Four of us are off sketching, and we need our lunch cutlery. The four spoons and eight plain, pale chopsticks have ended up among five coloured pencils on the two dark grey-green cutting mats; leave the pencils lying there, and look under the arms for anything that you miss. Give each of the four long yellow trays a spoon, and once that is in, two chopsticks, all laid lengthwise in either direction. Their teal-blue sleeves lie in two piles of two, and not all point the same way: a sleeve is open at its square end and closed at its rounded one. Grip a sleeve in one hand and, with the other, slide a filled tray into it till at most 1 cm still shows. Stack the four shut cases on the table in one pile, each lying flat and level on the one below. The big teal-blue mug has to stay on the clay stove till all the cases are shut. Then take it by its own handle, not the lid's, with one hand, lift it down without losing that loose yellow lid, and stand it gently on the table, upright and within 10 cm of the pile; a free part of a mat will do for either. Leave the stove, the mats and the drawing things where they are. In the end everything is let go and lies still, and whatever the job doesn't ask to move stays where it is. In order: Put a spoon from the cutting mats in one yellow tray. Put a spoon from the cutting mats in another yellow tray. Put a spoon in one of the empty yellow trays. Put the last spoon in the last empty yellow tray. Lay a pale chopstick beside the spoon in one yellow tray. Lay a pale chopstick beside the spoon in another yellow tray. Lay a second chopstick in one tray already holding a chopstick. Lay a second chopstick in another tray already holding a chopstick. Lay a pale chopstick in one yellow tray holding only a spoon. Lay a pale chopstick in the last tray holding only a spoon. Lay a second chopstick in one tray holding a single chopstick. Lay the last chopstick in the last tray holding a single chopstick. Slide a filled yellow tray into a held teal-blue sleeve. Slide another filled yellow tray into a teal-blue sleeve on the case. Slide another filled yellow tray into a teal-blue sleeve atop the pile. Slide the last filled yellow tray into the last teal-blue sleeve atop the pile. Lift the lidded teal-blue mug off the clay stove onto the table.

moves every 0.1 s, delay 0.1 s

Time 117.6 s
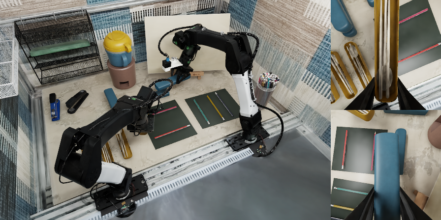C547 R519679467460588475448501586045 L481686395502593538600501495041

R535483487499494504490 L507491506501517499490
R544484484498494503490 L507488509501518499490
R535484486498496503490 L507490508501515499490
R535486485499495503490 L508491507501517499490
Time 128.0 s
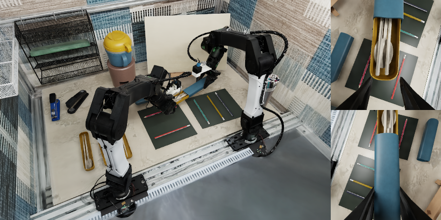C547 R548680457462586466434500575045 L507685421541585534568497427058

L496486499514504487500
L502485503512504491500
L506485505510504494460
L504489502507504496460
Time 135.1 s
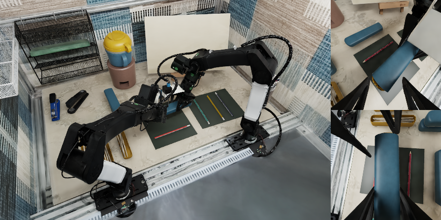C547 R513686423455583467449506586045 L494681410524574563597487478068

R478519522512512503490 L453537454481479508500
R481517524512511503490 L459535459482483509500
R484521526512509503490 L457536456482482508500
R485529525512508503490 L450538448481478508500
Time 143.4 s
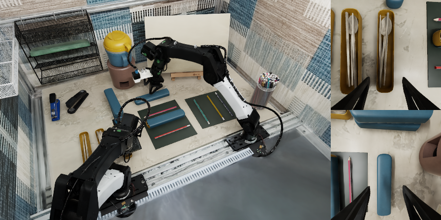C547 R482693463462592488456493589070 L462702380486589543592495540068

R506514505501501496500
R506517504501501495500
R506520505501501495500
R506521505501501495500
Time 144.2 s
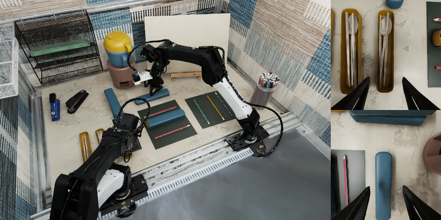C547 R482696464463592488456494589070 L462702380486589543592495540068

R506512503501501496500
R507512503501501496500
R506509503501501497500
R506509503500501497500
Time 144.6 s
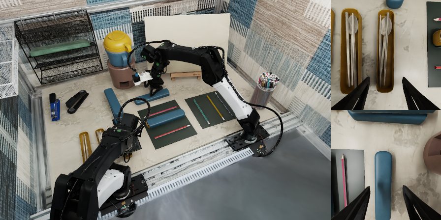C547 R482697464464593489456493589070 L462702380486589543592495540068

R505507502
R502503501
hold
hold
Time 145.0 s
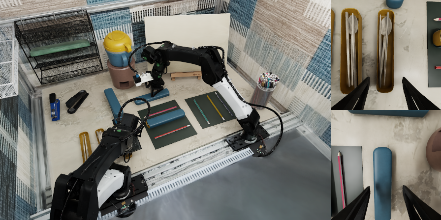C547 R483699465466593490456494590070 L462702380486589543592495540068

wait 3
R501507498499500498500 L500505500498500500500
R502513498499500497500 L500509499497500500500
R502512498 L500508500
R502512498499500497500 L500511500497501500500
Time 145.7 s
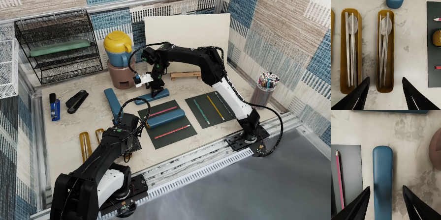C547 R484702465468594489456496590070 L462702380486589543592495540068

R502510499 L500513499496501501500
R501509499499501498500 L500514498496501501500
R501507500 L500511499497501500500
R500506500500501498500 L500509499
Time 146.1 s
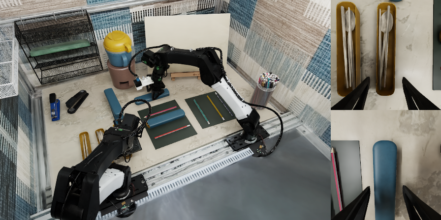C547 R485705464471595487456498590070 L462705380485591540592498540068

R500506500 L500509500498501500500
R500506500500500498500 L500511498497501500500
R499507499 L500512498496501500500
R499506499 L500510498497501500500
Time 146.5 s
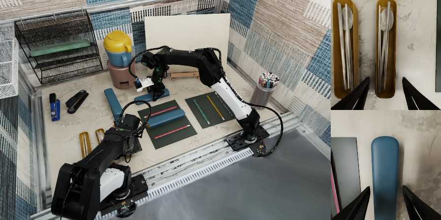C547 R486707464472595487456499590070 L462707380485591539592498540068

R498501499 L500508499
R497498499 L500506499
R498498499 L500505499
R498498499 L500505498
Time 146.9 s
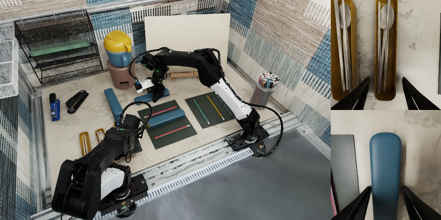C547 R486709464473595487456500590070 L462707380485591538592499540068

R498498499 L500505498
R498497499 L500505498
R498497499 L501503498
R498497499 L501502499
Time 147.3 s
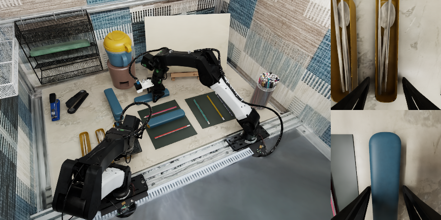C547 R486709465473595487456500590070 L462709380485592537592499540068

R498497499
R499497499
R499497499
R499497500
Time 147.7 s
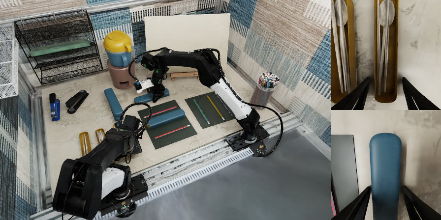C547 R485709464473595487456500590070 L462709380485592537592499539068

R499497500
R499497501
R499497501
R499497501
R500498500
R499497501
R499498501
R499497501
R499497501
R500498501
R499498500
R499497500
R499497501500501500460 L500500500500500500460
R500498501500501500460 L500500500500500500460
R500498500500500500460 L500500500500500500460
R501501499499500499460 L500500500500500500460
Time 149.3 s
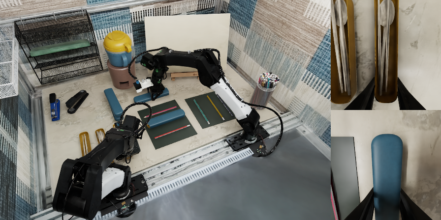C547 R485708464472595488457499590045 L462709380485592537592499539041

R501501499499500499460 L500500500500500500460
R500501500500500500460 L500500500500500500460
R500487500 L500494500
R501473500 L500488500
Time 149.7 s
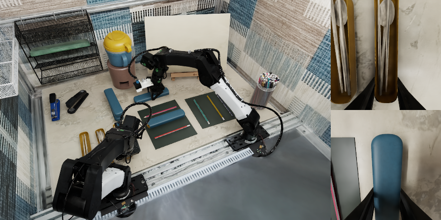C547 R485707464473595487457500590045 L462709380485592537592499539041

R500470500 L500486500
R504465499499504499490 L500478501
R511466496498507497490 L500471502
R518471494497515497490 L502464505502501500490
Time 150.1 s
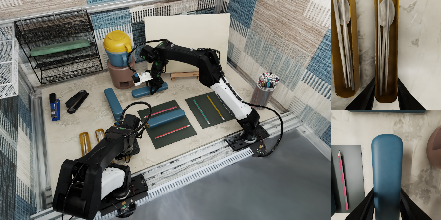C547 R484696465470595489459498591045 L462706379485593534592501539041

R521474495498521498490 L503462505502503500490
R523476496499526499490 L505467505501506500490
R518474502501529502490 L507472506501510500490
R514476506503530504490 L509476507501513500490
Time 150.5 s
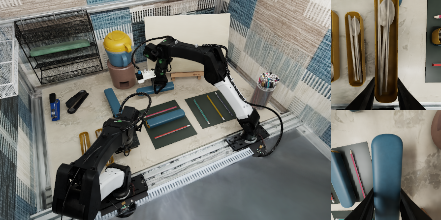C547 R492691462475596491479504598045 L463696380486592536593500537041

R513481507503531504490 L511479509501515500490
R514485507503531504490 L512480511501516500490
R514486508503531504490 L513481512501516500490
R515485508504531504490 L513482513502516500490
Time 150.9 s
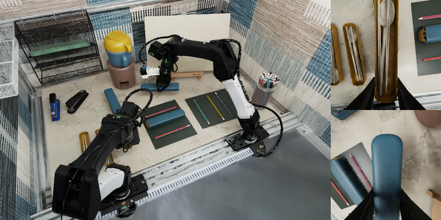C547 R498689461475597499507503600045 L465692382491592538597500524041

R514484508504531504490 L513483513502516500490
R515484508504532504490 L513483514502517499490
R515484507504532504490 L514482515503517499490
R516485506504531504490 L515482515504517499490
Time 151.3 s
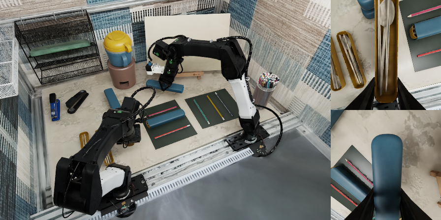C547 R504687462477597508536502593045 L468690385496593536600501510041

R516486505504531504490 L514483515504516499490
R516486505504531504490 L514482516504516499490
R517487505504531503490 L515481517504516499490
R518487505504531503490 L515481518505517498490
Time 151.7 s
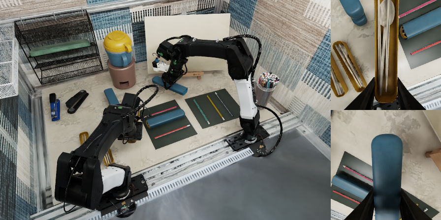C547 R509684461480597515561501579045 L470688387500594535600502496041

R519487505504531503490 L515482517505517498490
R520488504504531503490 L515482517505517498490
R521488504503532502490 L515481518505516498490
R523489503503532501490 L515481518505516498490
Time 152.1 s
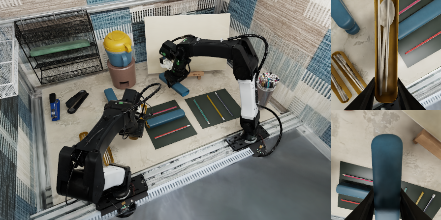C547 R514682462484596521581501558045 L473686390505594535598501482041

R524490502503532501490 L514481518505516498490
R526490501503531500490 L514481517505516498490
R526490501503531500490 L515481517505516498490
R526489501503531500490 L515481516504516497490
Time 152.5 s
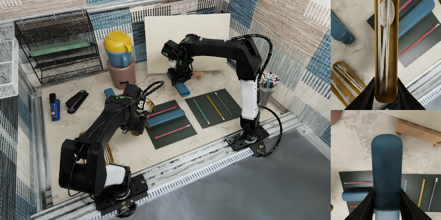C547 R520680462491596525595500532045 L476683393510593534595501469041

R527490501503531500490 L515482516504517497490
R528490501503531499490 L515482515504517497490
R528490501503532499490 L516483514504517498490
R529490501503532499490 L517483514503517498490
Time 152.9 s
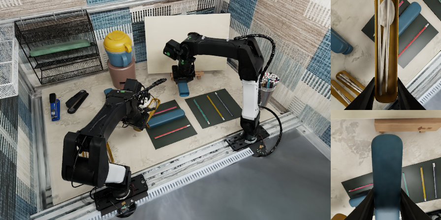C547 R525679461499597526600500504045 L479681396516593533590501456041

R529489502504532499490 L517483514503517498490
R530487504504532500490 L518483514503517497490
R530487504504532500490 L519484514503517497490
R530488504504532500490 L520484514503517497490
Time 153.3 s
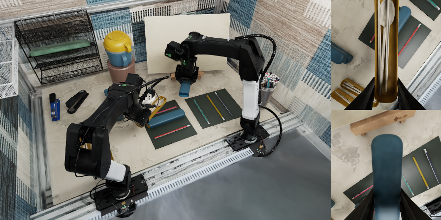C547 R530678460506597525598499480045 L481679400519593530584501445041

R531489505505532499490 L521485515503517497490
R532491504505532499490 L522486515503516497490
R533493504505532498490 L524487515503516497490
R535497503504532498490 L524489514503514497490
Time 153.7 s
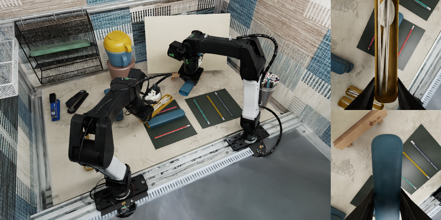C547 R537677460514597522586499449045 L485677404523593527575501434041

R538502502503532497490 L524490514503513496490
R538507500503529497490 L523491514503511496490
R536509499503526497490 L523492516503509496490
R527505499503518497490 L524493517503507496490
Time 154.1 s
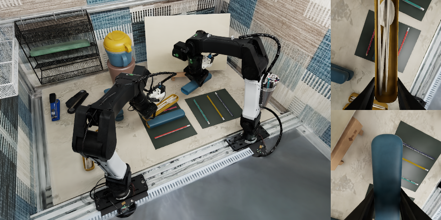C547 R546680459521596516568498427045 L489678407525594524569500428041

R517500502503511498490 L524494517504506496490
R511497504503506499490 L520492514504505496490
R510497503503504498490 L519492513504504496490
R510497503503503498490 L518491514504503496490
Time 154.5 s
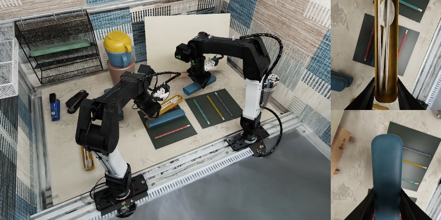C547 R548681459522596515562498421045 L492679410526594523567500425041

R510497503503502498490 L519492514504502496490
R510497503502501498490 L517492512504502496490
R508498503 L516492512504501496490
R504499502 L515492513504500496490
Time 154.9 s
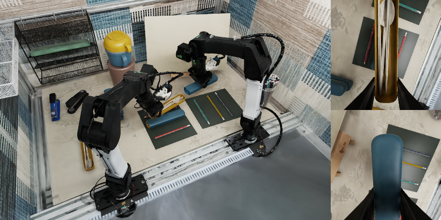C547 R550680460523596517560500420045 L494680411526594523565500424041

R502501500 L516493514504500496490
L515493513503500496490
L514491511504501496490
L512490510504500496490
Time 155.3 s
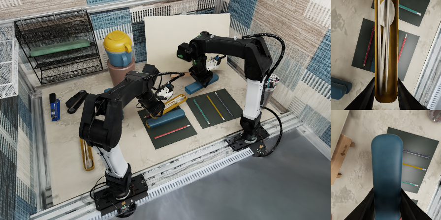C547 R550680460524596517560500420045 L496681413527594523565500424041

L511489509504501497490
L511490508503501497490
L510490507503501497490
L508492506502500497490
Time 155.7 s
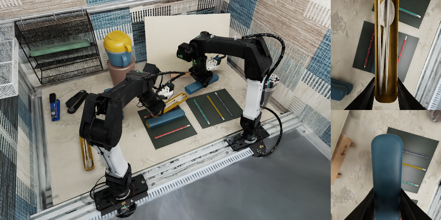C547 R550680460524596517560500420045 L497680414528593525565501424041

L505496503
L504498501
L503499500
L502499500
